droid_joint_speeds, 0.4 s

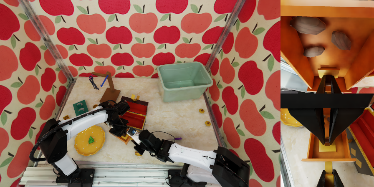R joints 60 70 28 2 1 1, 170 -13 100, 39 65 -65, 85 -53 -1, 14. L joints -43 100 75 -62 18 -103, 203 45 106, -18 -26 -95, 86 -51 -3, 10. Camera -87 -64 885, 61 2 -79, 1 -100 -1

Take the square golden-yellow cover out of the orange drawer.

[-0.01, 0.01, 0.00, 0.01, -0.01, -0.01, 1.00, 0.07, 0.01, 0.27, -0.43, -0.07, 0.36, 1.00]
